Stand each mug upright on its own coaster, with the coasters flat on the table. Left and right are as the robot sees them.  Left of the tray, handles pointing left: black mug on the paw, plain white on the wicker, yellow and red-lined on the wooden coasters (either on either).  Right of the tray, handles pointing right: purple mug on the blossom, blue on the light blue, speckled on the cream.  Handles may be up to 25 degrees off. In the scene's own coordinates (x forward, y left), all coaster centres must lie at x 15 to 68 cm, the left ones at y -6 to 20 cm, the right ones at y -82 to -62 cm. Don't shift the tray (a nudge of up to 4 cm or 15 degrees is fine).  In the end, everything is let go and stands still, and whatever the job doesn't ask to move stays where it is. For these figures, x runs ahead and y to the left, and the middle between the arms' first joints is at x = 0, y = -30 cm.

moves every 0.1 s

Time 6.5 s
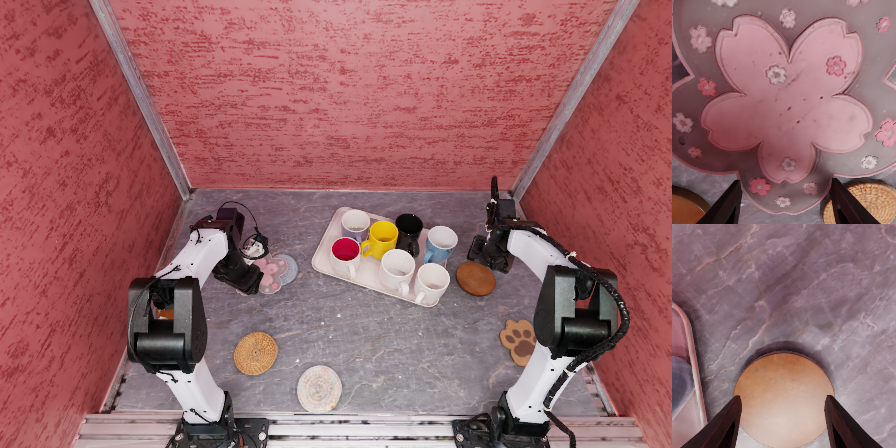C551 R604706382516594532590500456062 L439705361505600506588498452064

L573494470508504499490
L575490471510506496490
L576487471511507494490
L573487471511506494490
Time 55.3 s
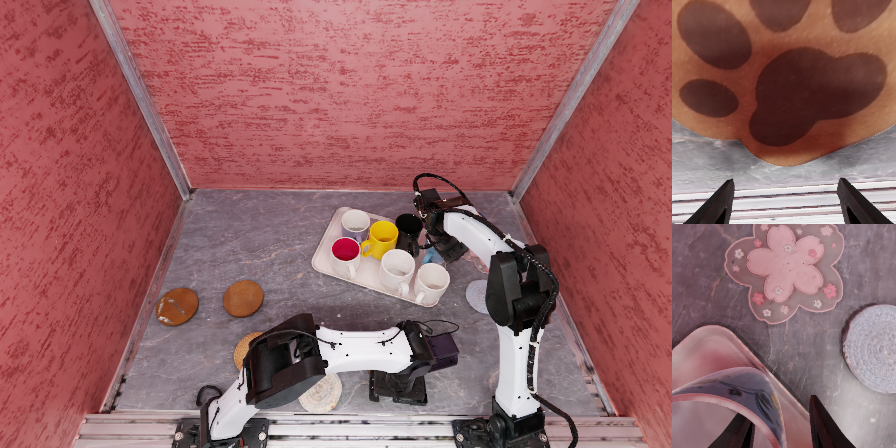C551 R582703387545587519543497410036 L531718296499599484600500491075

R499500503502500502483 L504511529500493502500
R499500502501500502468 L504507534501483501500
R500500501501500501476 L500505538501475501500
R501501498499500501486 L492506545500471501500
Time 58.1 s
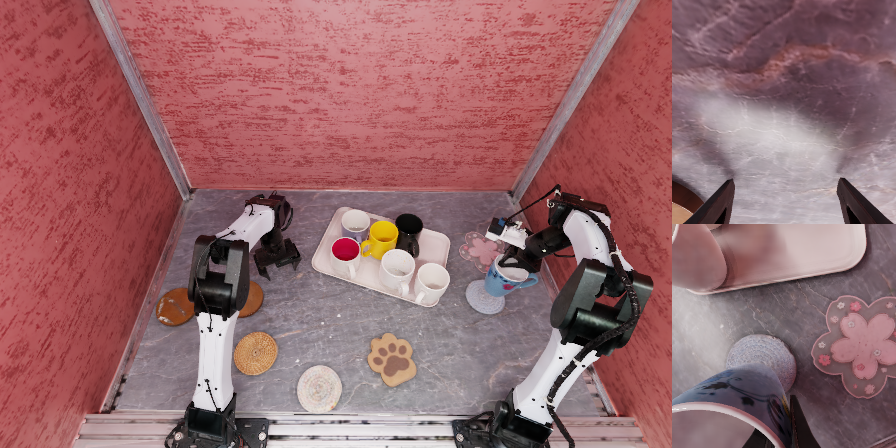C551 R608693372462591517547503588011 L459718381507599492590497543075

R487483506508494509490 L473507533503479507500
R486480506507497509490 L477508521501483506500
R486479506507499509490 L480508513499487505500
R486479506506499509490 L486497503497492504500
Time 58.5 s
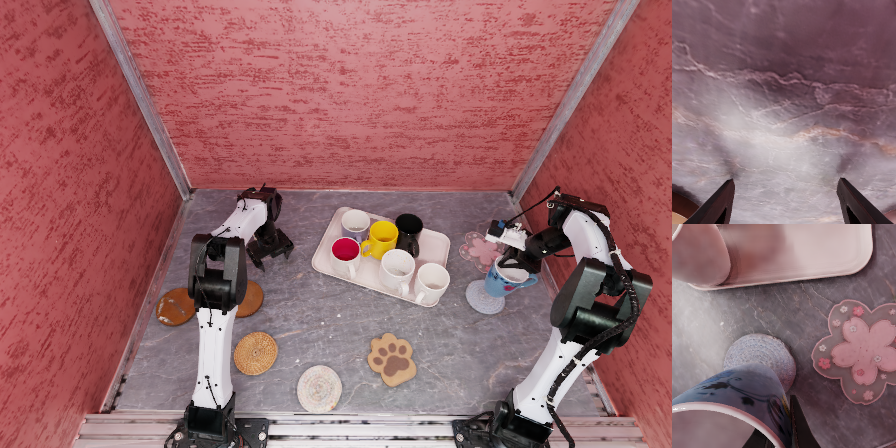C551 R608693372461591516544502590011 L454718388505600496582498557075

R486480506506500509490 L492486497496495504500
R488481506506500508490 L498474499499495506500
R490484505505500507490 L502466502503495508500
R492487503504500505490 L517464506511493512500
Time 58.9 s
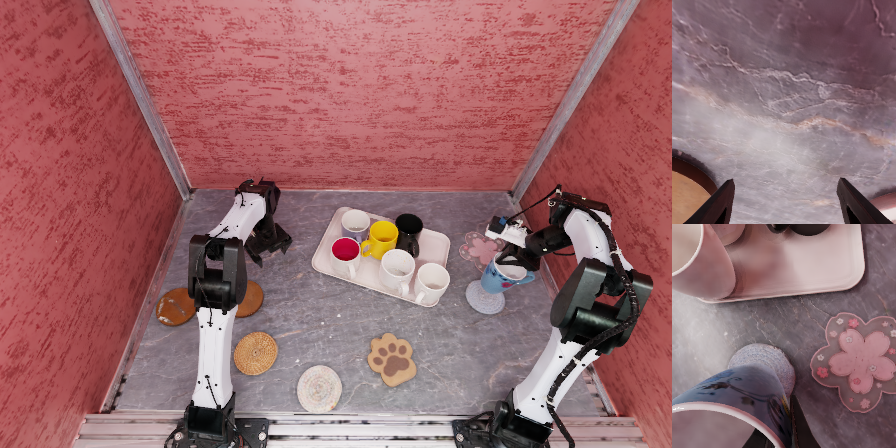C551 R606690373456588519543502590011 L453712389502600496579501561075

R494490502503500503490 L533462507518493516500
R497493501 L551453503524493517465
R499495500 L558448500528493517465
R500496500 L559453501527497517481
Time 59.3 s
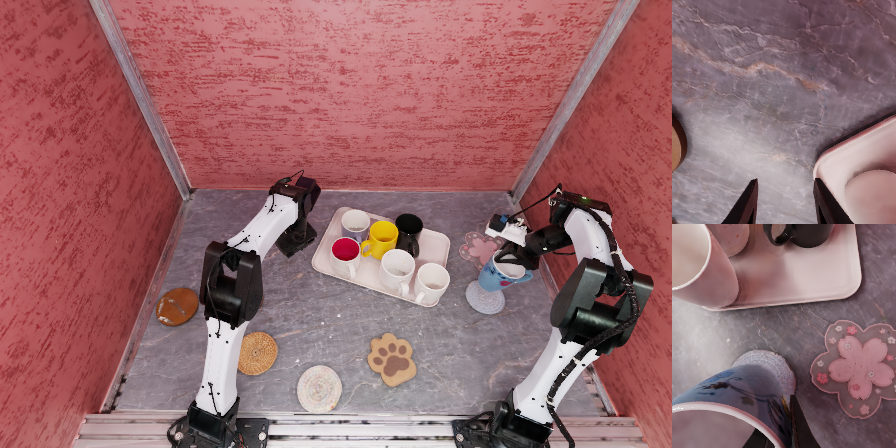C551 R605689373454586520543502590011 L473699386488598515579500561041

R501496500 L558460503525501518500
R501497500 L551471507522506516500
L546477509520510514500
L530496506513508512500
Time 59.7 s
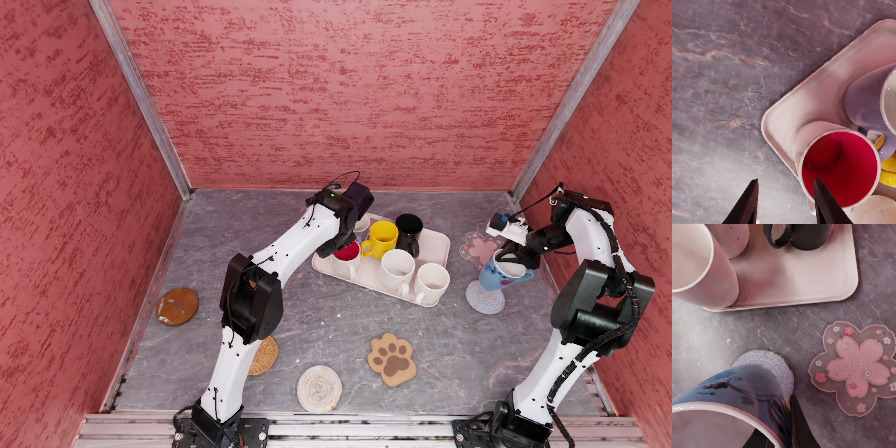C551 R605688373454586521543501590011 L494689382482591536586497550041

L519506506508506510500
L507508509506503508500
L501507510505501506500
L498506511504500505500
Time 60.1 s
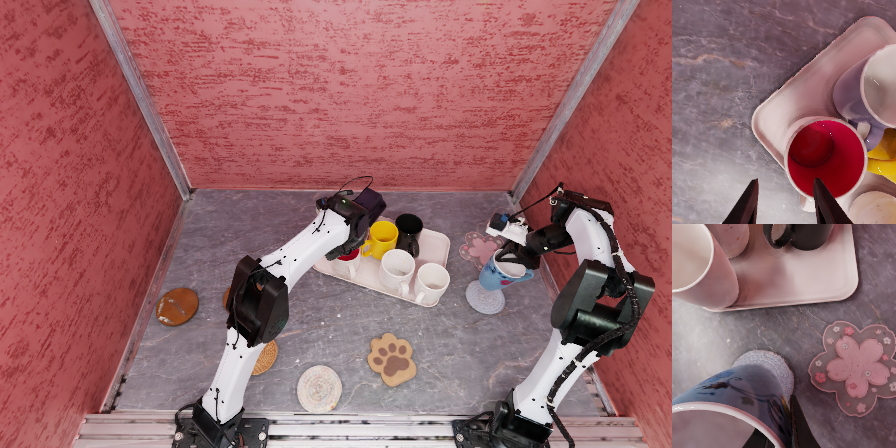C551 R605688373454586521543501590011 L497689382480589540588498548041

L497507510503500505500
L498507509503500505500
L498507509502500505500
L498506507502500504500
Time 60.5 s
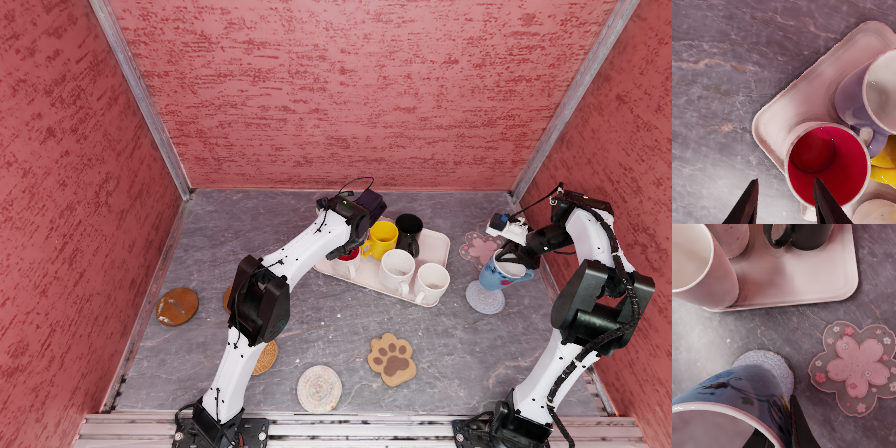C551 R605688373454586521543501590011 L497691383477588541588501548041

L499503505
L501497504
L501496502
L501497501
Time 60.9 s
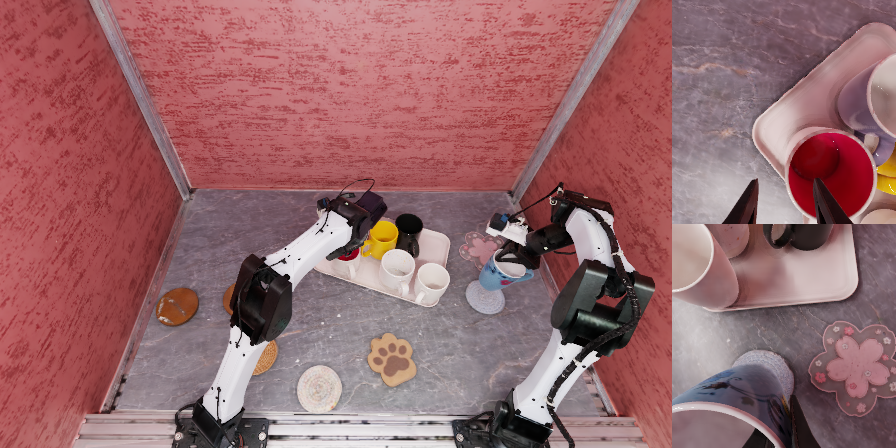C551 R605688373454586521543501590011 L496692384475587542588502548041

L501497501
L501497501
L501497500
hold
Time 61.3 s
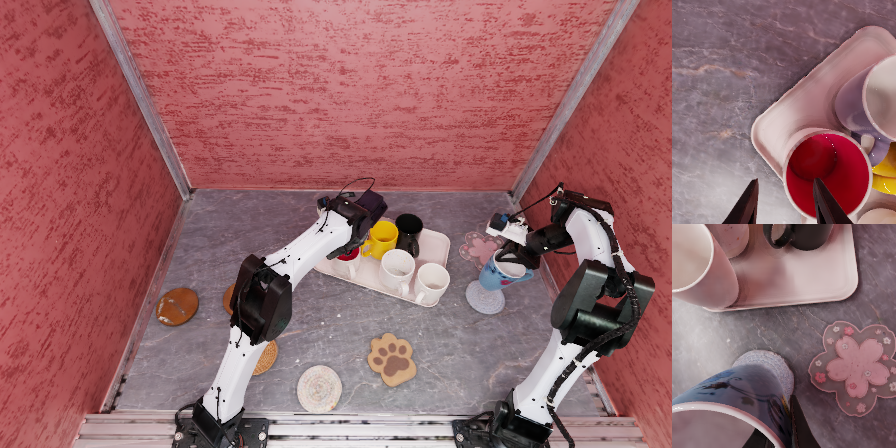C551 R605688373454586521543501590011 L497691385476587543588501548041

hold
hold
R501509499501496499490 L505494487496501498534
R502518498502493499490 L510489475492502495534
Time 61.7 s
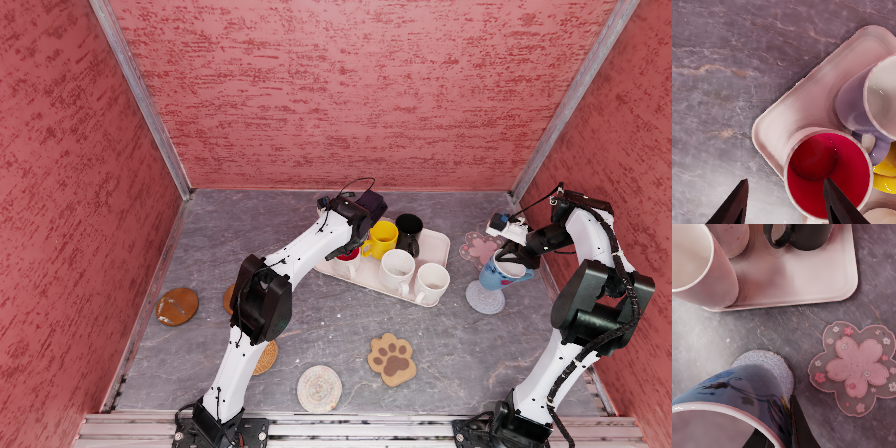C551 R605688373454586521543501590011 L496691385475587542588501548055

R502524497501491499490 L523490452487505492519
R502530494499491500490 L535493432484508488500
R502531493498493500490 L541499415480511488500
R502533493497495501490 L541504406477512489500
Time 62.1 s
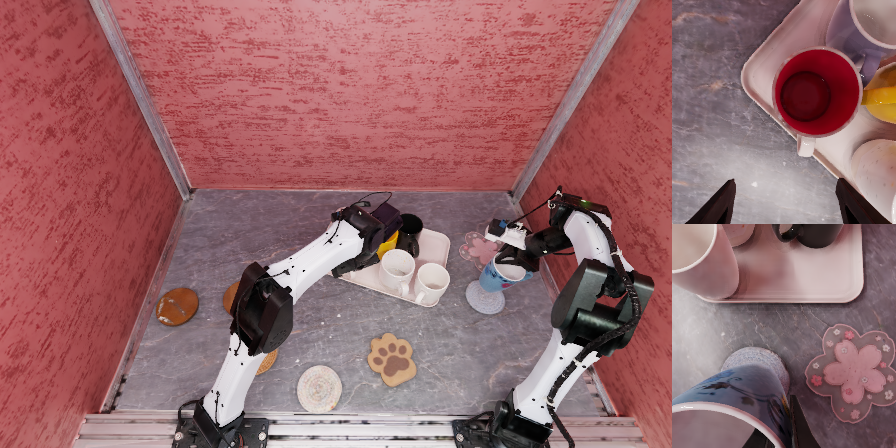C551 R605691373454586521536496593011 L506690370484593534592502539074

R501534493496496501490 L539513406476514491500
R501533495496497501490 L537523407475515494500
R500532494495498502490 L534526406476516494500
R500532493494499502490 L535524406477517493500
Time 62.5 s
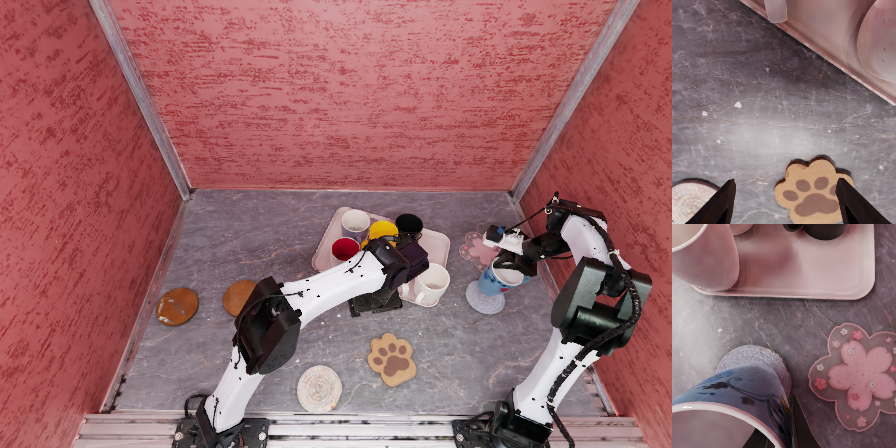C551 R605696373454586520533496594011 L520699339492599513598505517074

R499528493494500502490 L533517406478515492500
R499524493494500502490 L533510407478513491500
R499520492494500502529 L529506418480510492500
R498518490493499503529 L524505428482507494500
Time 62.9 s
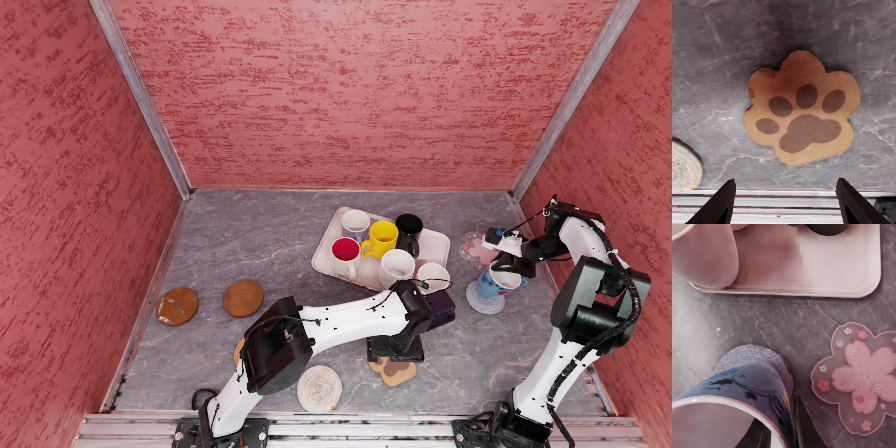C551 R605697373454586520533496594017 L530704314497600497600503499074

R499507486491499503522 L514506448487503497500
R500497482490499504500 L506510462490501500500
R505482483491499503500 L499510477492499502500
R507473483491499503500 L495509486493497503500
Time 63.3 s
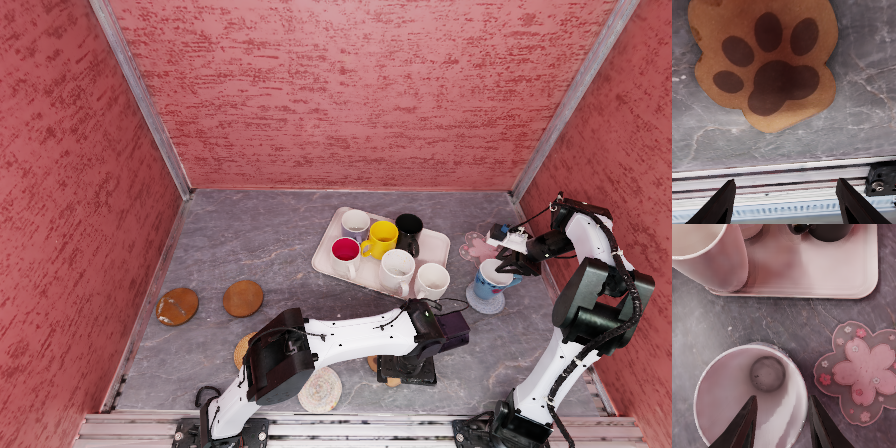C551 R606691371453586518533498594039 L535704302501600491600498492074

R509470485492499503500 L494509490494497503500
R509471485492499503500 L493509490494497504500
R508484489493499502500 L493509490494497504500
R508496494493499502500 L493509490494497504500
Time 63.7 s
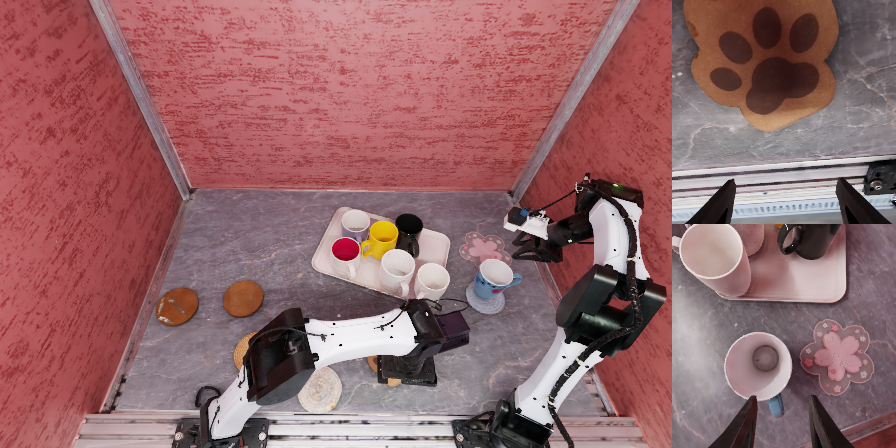C551 R610676371454586522533494594039 L535704302502599490600497492074

R504510495492499502500 L493508492495498504500
R503518495492499502500 L494505494497499503500
R501521493491499503500 L496502496
R502521495492499502500 L497500498
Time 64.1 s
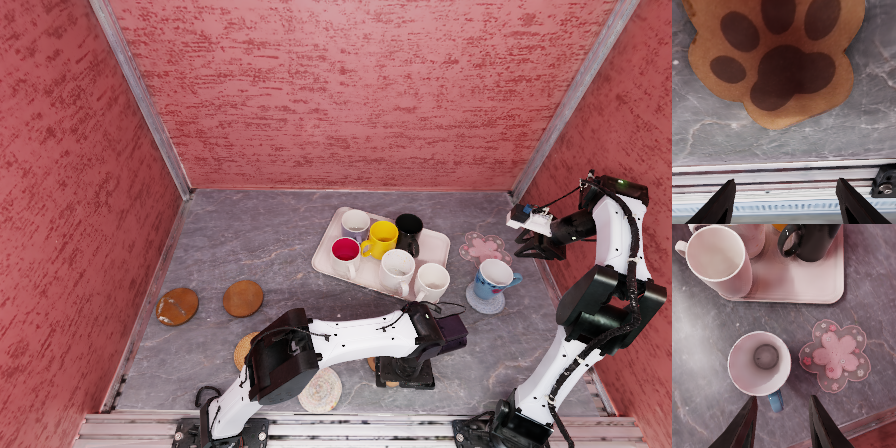C551 R610673370454586522533494594039 L534707300499599486600500494074

R502521495492499502500 L498499500
R502521496492499502500
R502519496493499502500
R501514495494500501500
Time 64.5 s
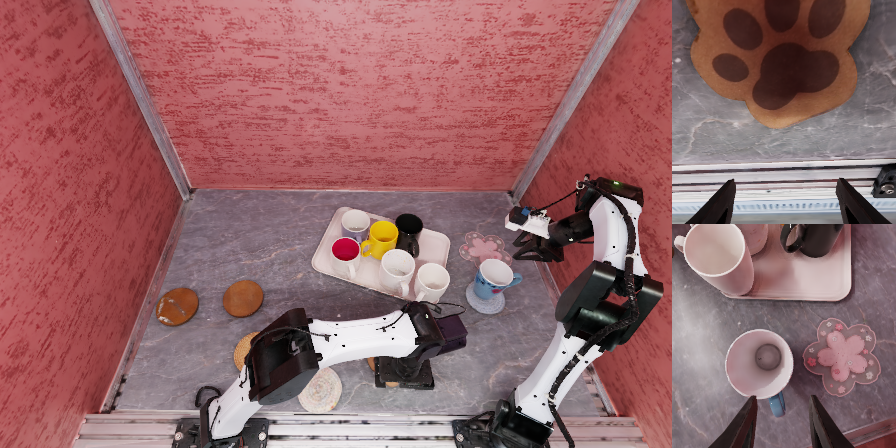C551 R611677370452586518533498595039 L534707300498599486600501495074

R500507495496500500500
R500502496
R500500497
R499500497
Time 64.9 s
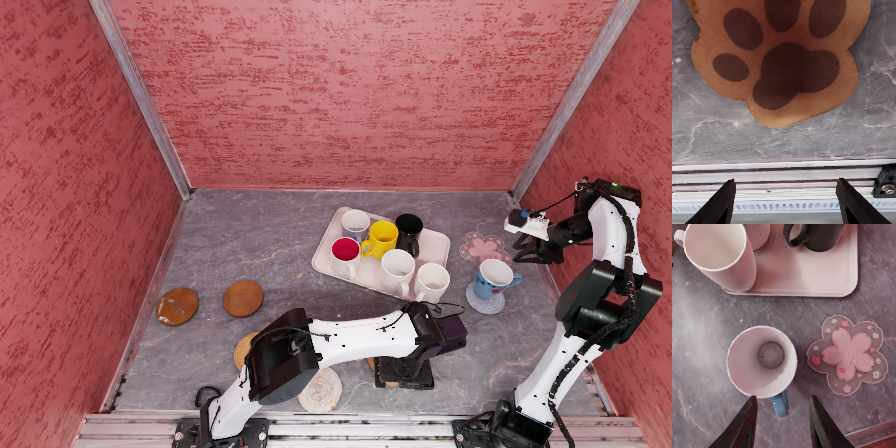C551 R611678370453587516533500595039 L533707300498599486600501495074

R499500498
R499500498
R499499498
R499499498
R498499498
R498499498
R499499498
R499499498
R499499498
R499499498 L504508496500500498500
R499499499 L507518493500499496500
R499499499 L506526491500499496500
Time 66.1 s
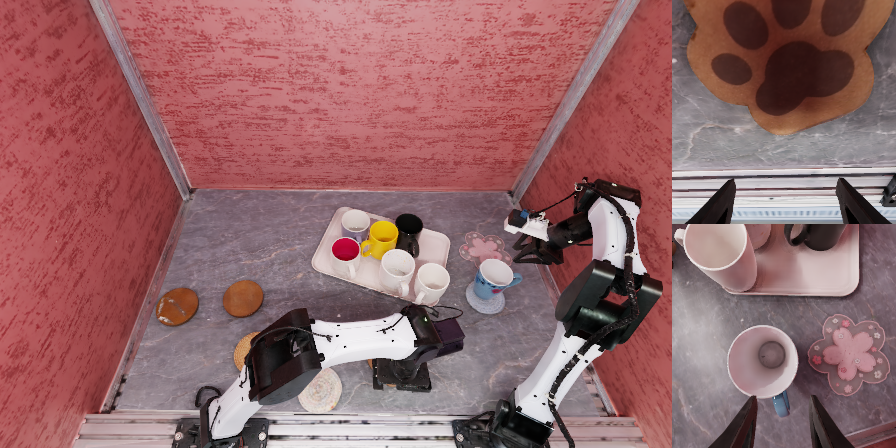C551 R611679370453587516533500595039 L532711299497599485600502494074

R499499499 L507527491501500496500
R499499499 L508521498501500496500
R499499499 L508517506500500497500
R499499499 L507513515
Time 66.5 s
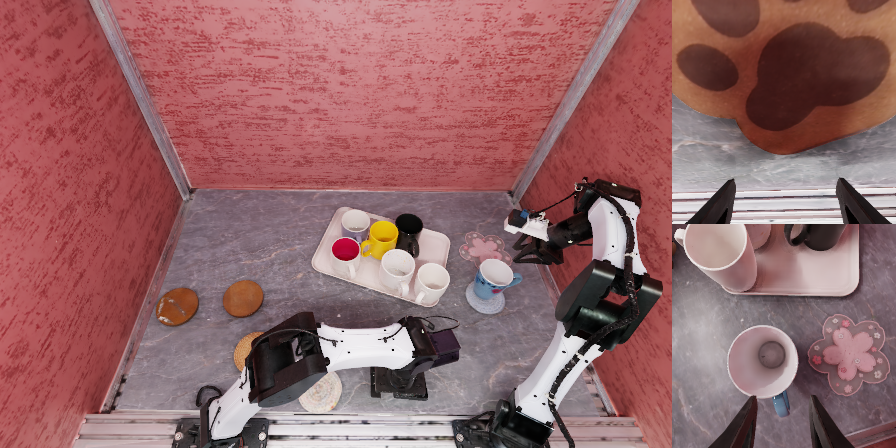C551 R611679370453587516533500595039 L532717297498599486600501493074

R499499499 L504513519
R499499499 L503512525500496500500
R499499499 L505508527500493500500
R499499499 L508505531501484499500
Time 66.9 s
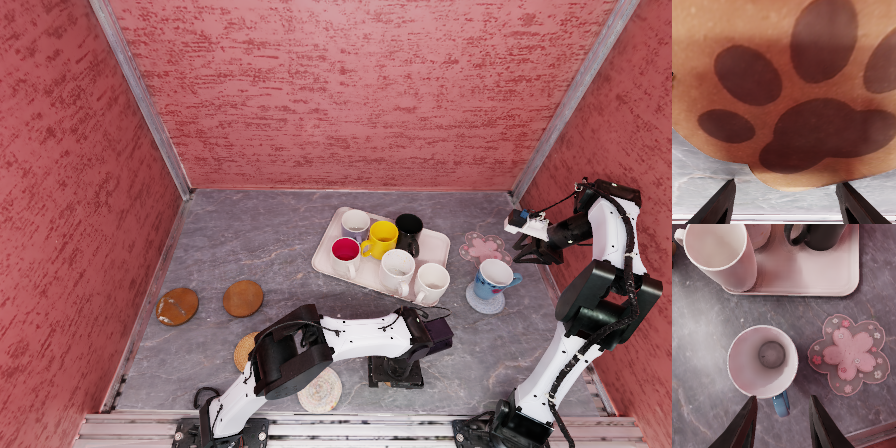C551 R611679370453587516533500595039 L531719304498599485600502498074

R499499499 L509502534502475498500
R499499498 L500502541501469498500
R500500498 L493502547501466498500
R490500493498495498535 L483502549499471498500
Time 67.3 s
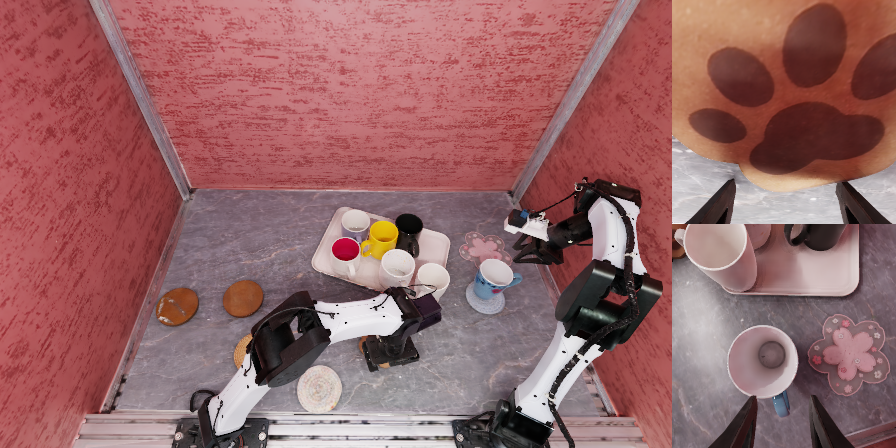C551 R611679370453587516533500595047 L530720317503599486597501525074

R480501488496492496535 L474502547498476498500
R460502477495484493518 L468501542497482498500
R441500469495478491500 L463500541498484498500
R428496464498472490500 L460500540500484499500
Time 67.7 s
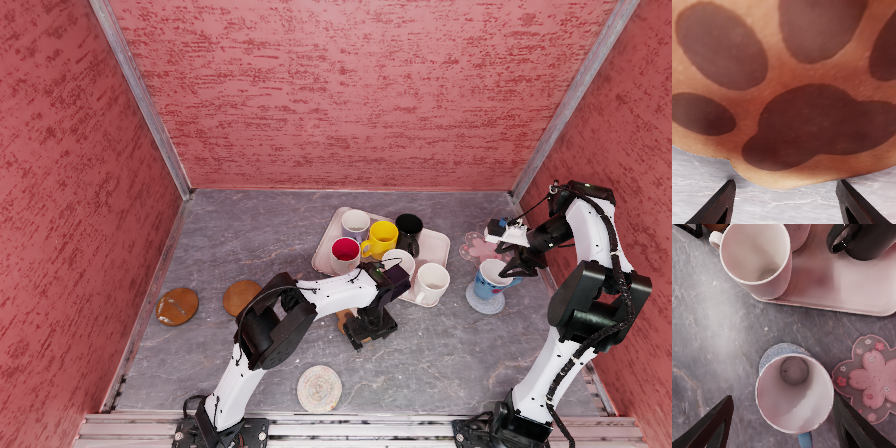C551 R597681363455589501517507598074 L519720330508598482589501546074

R426495464501470491500 L458500540501484500500
R427501463502469495500 L457500538502483500500
R428506464503469498500 L456500537502482501500
R428511464504469502500 L452500533502488501500
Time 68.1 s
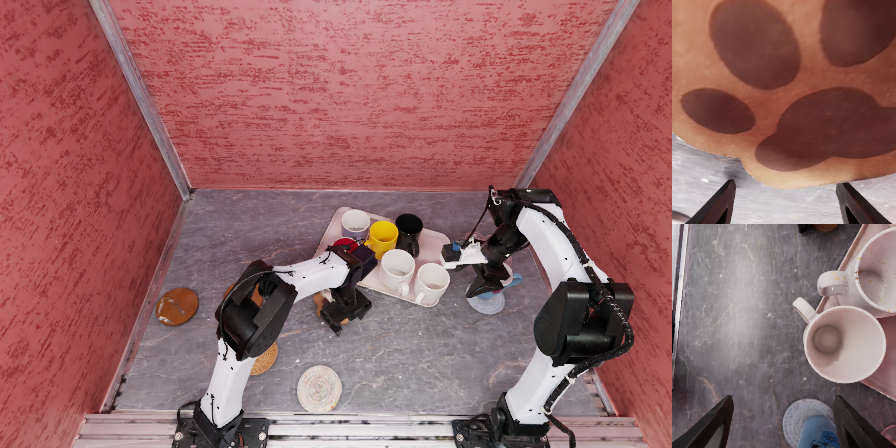C551 R571681348461590482482512598074 L506720342512598483579501561074

R427512466506468505500 L449500529503494502500
R427515469508469509500 L446500524503507502500
R424517474508470512500 L443500520502517502500
R421520477508473514500 L442500519502527502500
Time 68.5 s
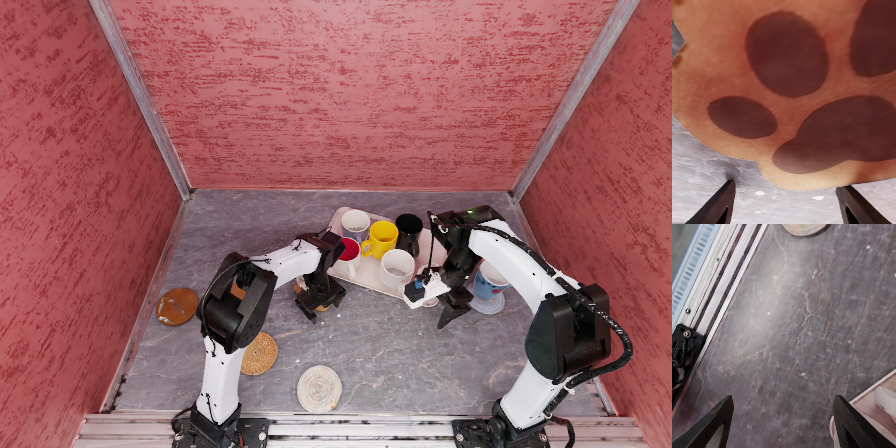C551 R549685330469587463449517584074 L489720350512598483580500560074

R417522479508474516500 L441500518501534502500
R415526479507477515500 L444500521501537502500
R413530479505480513500 L448500525500537501500
R412532478507483510500 L456500535500526501500
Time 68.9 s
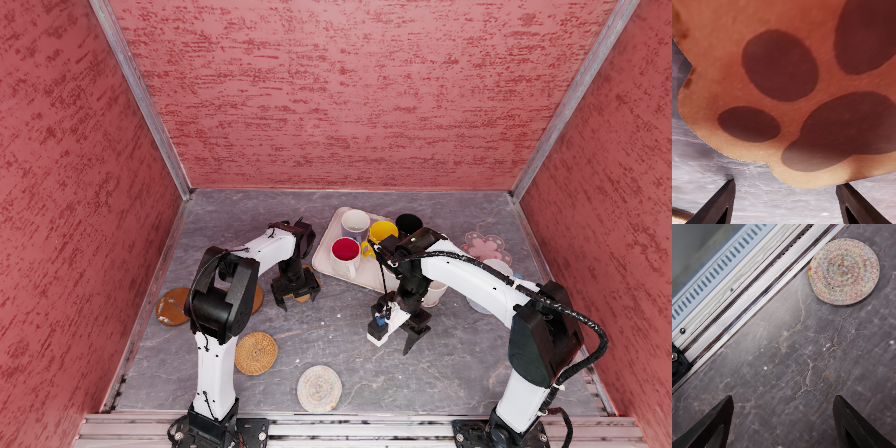C551 R527691316477585453425516565074 L472719357507598481594500535074

R411530477509485510500 L463502542500516502500
R409524477513488511500 L468503547501502503500
R407520476514489512500 L471503550503493503500
R416519480514492511500 L471503550505484505500
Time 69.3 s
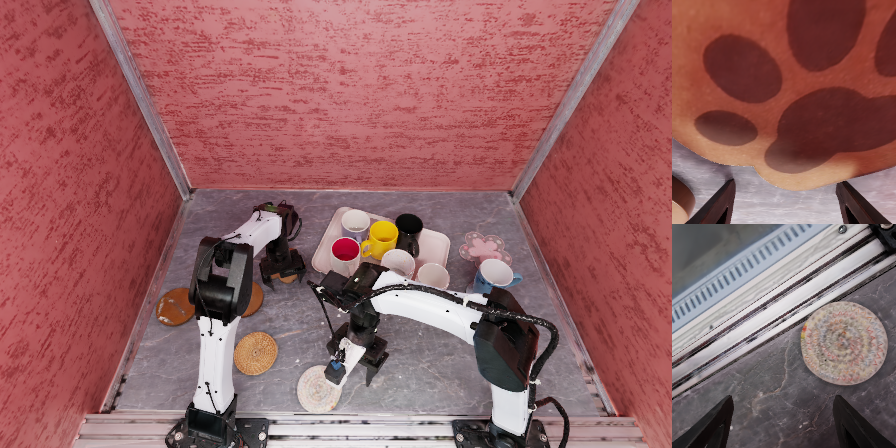C551 R505698301486587452414514549074 L463719373507599485594499533074

R424520484514493511500 L470502550507478506500
R441519492512496510500 L472502542507477506500
R452517498510497511500 L474503536506477506500
R463511505508499511500 L478503526504481505500
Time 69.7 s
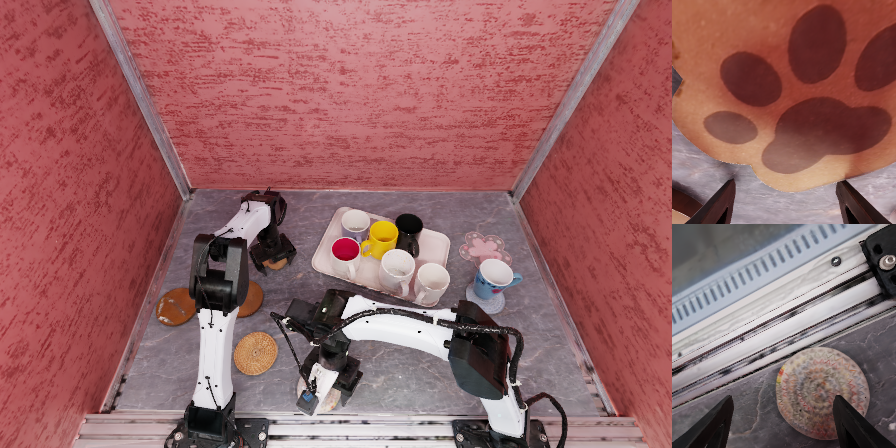C551 R494703294491589456411512543074 L455719385505600493586499551074

R468507510507500512500 L482504520502485504500
R470504512506501512500 L489495508500491503500
R471503512506501512500 L494485499498495503500
R471503511506501512500 L497472495497497502500
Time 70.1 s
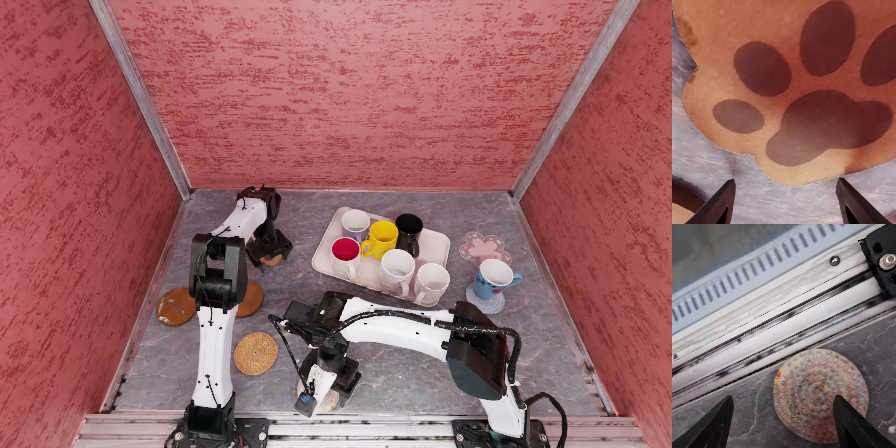C551 R494704294491590457411512544074 L453717387504600492582501558074

R471503511506500512500 L498460495498497502500
R473503510505500511500 L498454500
R477502508505500510500 L498452501501498502500
R482502506504500508500 L498460505503498501500
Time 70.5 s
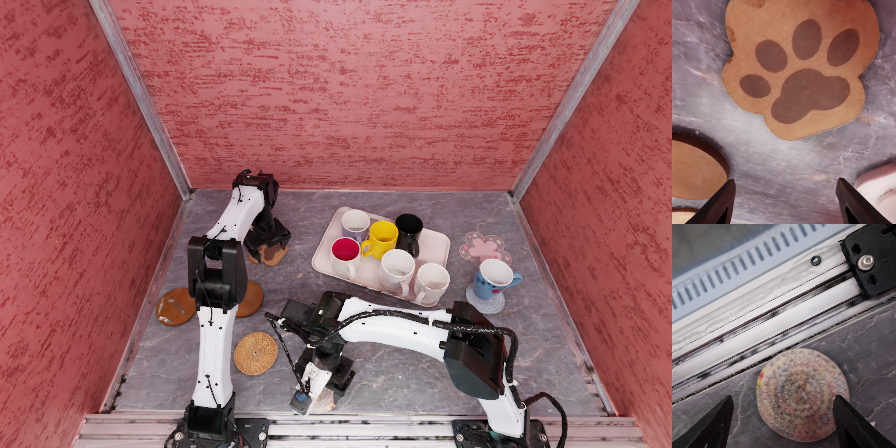C551 R490705296486590460411506544074 L453705388504600493581500558074

R486500504503500507500 L498471506503498501500
R491500503502499505500 L498485503
R495500502 L498493503
L498500502
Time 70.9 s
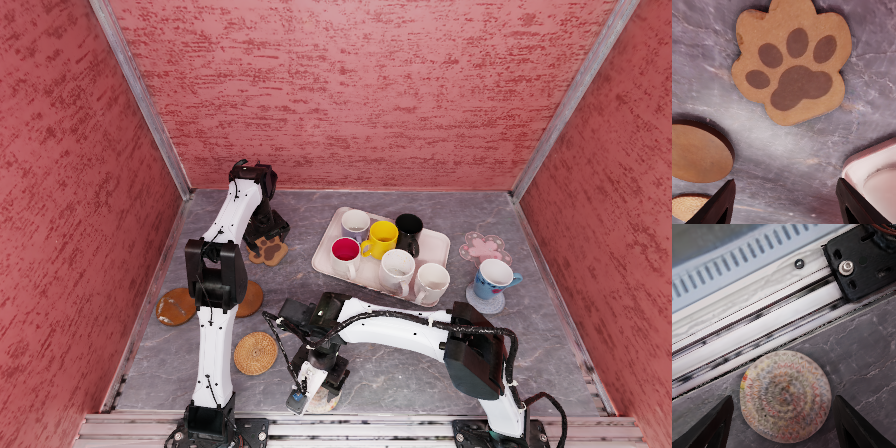C551 R487705297481590462410500544074 L453699388505600495581499559074

L498501503
L499501505
R502500500 L499502505
R502500500 L499502505
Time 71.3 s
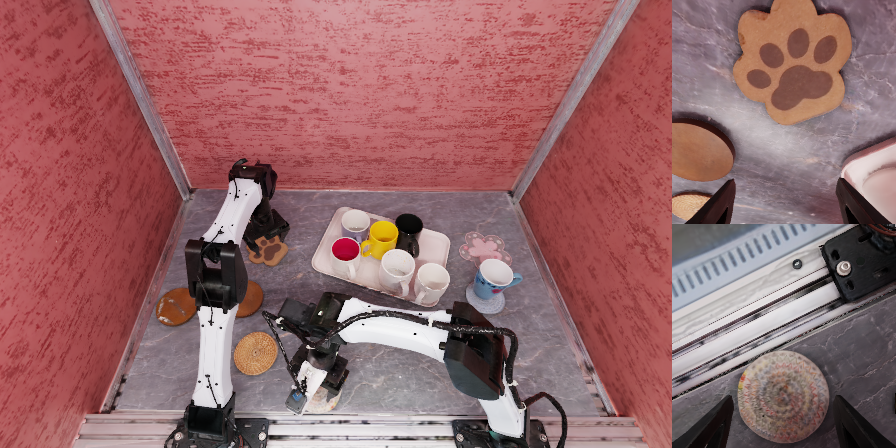C551 R486705297481590462410500544074 L453698389504600495581500559074

R502500499 L499503503
R502500499 L499503503
R502500500
R502500499
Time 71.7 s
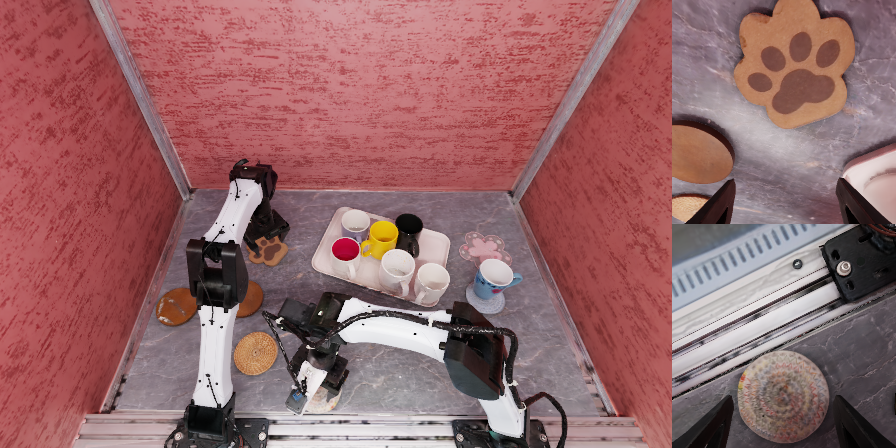C551 R486705297481590462410500544074 L452699389503600495580501560074

R502500499
hold
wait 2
R494506494500502501500
R486512487500503502500
